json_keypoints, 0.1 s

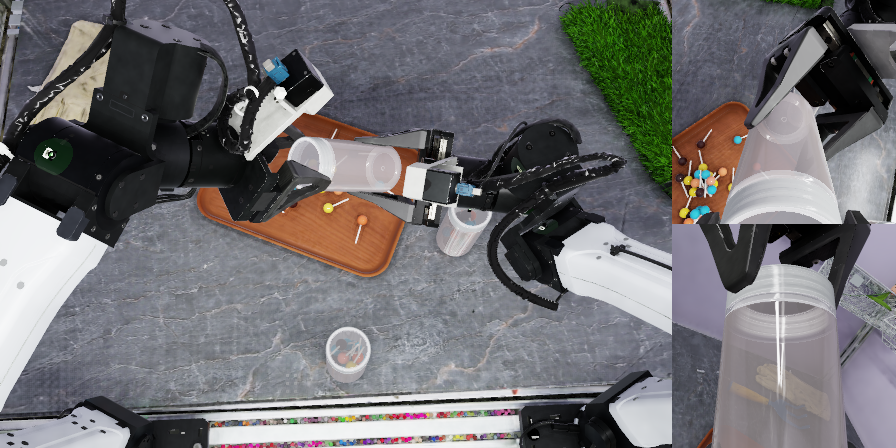R 277 4 256, 17 98 4, 85 -17 50, 54. L 259 63 312, 25 -74 -63, -91 -40 11, 55. Camera -17 46 864, 35 -2 -94, -4 -100 1
{"right": {"points": [256.1, -114.2, 251.6, 245.3, 10.0, 237.6, 307.7, -2.2, 274.6]}, "left": {"points": [229.2, 151.2, 387.6, 224.9, 47.8, 316.3, 293.0, 77.5, 308.3]}}

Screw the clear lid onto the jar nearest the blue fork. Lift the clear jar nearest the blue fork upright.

{"right": {"points": [255.6, -114.6, 251.9, 262.2, 6.3, 248.7, 289.7, 0.9, 265.1]}, "left": {"points": [234.2, 147.4, 381.8, 246.7, 57.9, 301.1, 279.1, 62.5, 307.9]}}
